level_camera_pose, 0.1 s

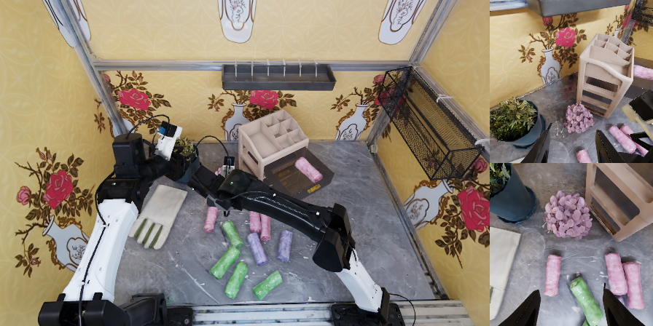R -54 687 460, -5 79 61, 100 9 -3, 61. L -165 541 503, 52 35 78, 83 0 -55, 45. Camera 885, 1 76 65, 100 -1 0
R487672365495579561600509497061 L459635376552535578583500445045

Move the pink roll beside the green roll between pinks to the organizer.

R476693363498577564599512489062
